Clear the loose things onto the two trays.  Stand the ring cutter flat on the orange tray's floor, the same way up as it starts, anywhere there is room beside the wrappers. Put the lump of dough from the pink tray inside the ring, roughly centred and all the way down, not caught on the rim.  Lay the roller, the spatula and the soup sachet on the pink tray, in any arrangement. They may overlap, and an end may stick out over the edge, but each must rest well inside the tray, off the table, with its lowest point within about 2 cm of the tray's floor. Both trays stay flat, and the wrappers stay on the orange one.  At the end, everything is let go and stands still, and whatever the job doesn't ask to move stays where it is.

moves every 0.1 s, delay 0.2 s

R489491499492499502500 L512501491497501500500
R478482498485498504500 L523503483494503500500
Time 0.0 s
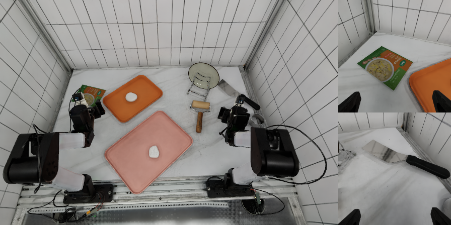C559 R586695374532546583594494467093 L404684373470533589594495533092

R470474498480498506500 L532503475491503500500
R467475495477498507500 L531505471490502500500
R469497483470500508500 L528510469488500500500
R470511474465500507500 L525515467486499500500
R470515472465500507500 L524516466485499501500
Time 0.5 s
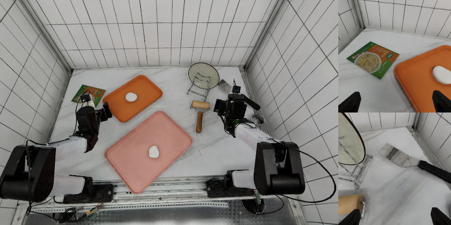C559 R575684377524558578596495474093 L416682368478538590597496525092

R470515473466500506500 L523515466486498501500
R469515476468500507493 L523513467486498501495
R467513478469499507493 L523510469487498501495
R467510483470499508488 L523506471488497501500
R466508486470499508491 L523502472490497501500
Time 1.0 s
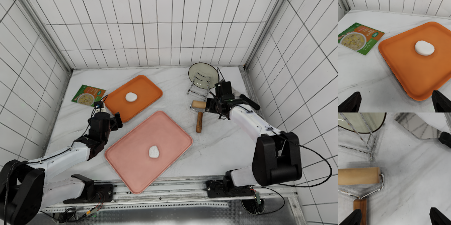C559 R563687372517584552597493479088 L431686356485553584598499519090

R465507487470499508485 L523502472490497502500
R464506487470498508489 L522502472490497502500
R464506487470498507483 L521501472490497502500
R465505487470498507488 L521503472490497502500
R476503485477499505494 L520505471490497503495
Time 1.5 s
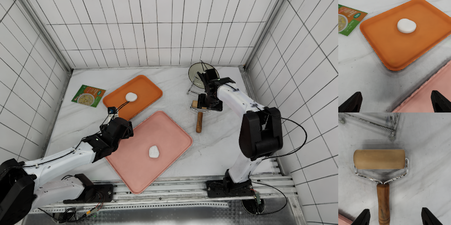C559 R549691372509597522599495484065 L447688345490564576599500513088

R488501482484500503500 L521505472490497503495
R496498480490501501500 L521503473490497503500
R498496486493501500500 L521502474491497503500
R498496492496500500500 L521502473491497503500
R498496494497500500500 L522503472491498503500
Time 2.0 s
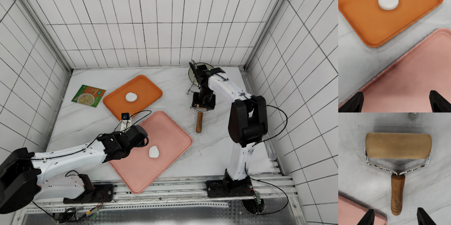C559 R542693370504600502599496486056 L461690335494574566600501508084

R498497496 L523503472490499502500
R498498497 L524504472489500502500
R499499498 L513503480492499502500
L512503481492499503495
L510503482493499503495
